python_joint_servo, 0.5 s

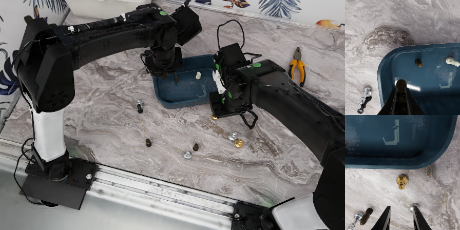R joints 36 93 67 -51 1 9, 271 -114 90, 16 10 -98, 45 -89 -1, 31. L joints -37 115 96 -63 -11 -57, 351 84 98, 20 8 -98, 36 -93 0, 14. Camera -49 -50 722, 39 11 -92, 25 -97 -1
right.servo_j([0.630, 1.630, 1.161, -0.895, 0.021, 0.156])
right.gripper.move(0.031)
left.servo_j([-0.654, 2.011, 1.667, -1.105, -0.187, -1.002])
left.gripper.move(0.014)

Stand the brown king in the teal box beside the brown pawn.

right.servo_j([0.644, 1.639, 1.127, -0.826, 0.050, 0.190])
right.gripper.move(0.032)
left.servo_j([-0.644, 2.055, 1.657, -1.050, -0.211, -1.042])
left.gripper.move(0.000)
